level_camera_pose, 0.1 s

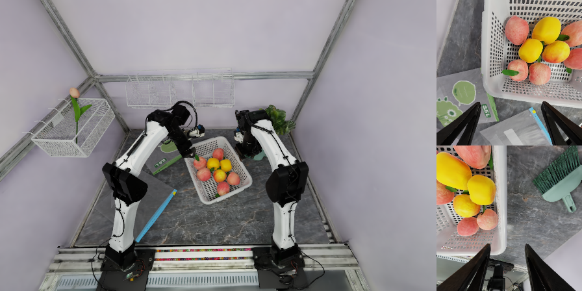R 133 617 435, 1 100 0, 91 -1 41, 57. L -149 603 479, 21 96 19, 50 7 -87, 91. Camera 791, 0 77 64, 100 0 0
R533654359501600500591499541057 L463651370521596519550507413091

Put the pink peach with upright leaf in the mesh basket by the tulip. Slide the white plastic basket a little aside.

R533655358501600499591499541056 L467654370521597514543504410091
